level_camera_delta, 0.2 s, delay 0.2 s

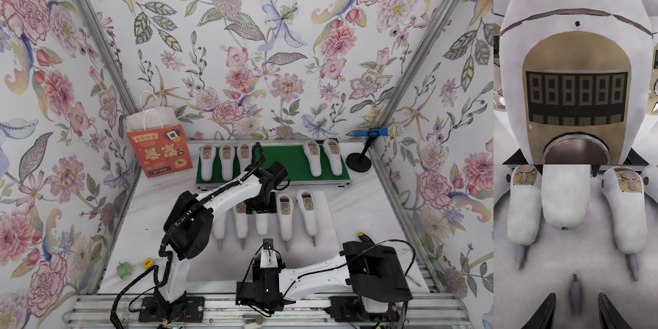R 62 827 282, -1 60 80, 100 -2 2, 42. L 48 785 437, 5 99 12, 100 -5 2, 59. Camera 875, -1 76 64, 100 1 0

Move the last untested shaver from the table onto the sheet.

R500500500 L508508506502498506475
